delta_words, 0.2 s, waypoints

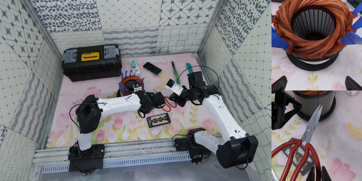R 188 740 427, -55 78 31, 52 2 85, 8. L -1 784 445, -21 72 67, 96 0 29, 88. Camera 930, -2 84 54, 100 2 0

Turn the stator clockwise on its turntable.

R right 0 tipaway 0 close 8 L left 3 down 5 away 5 tipaway 0
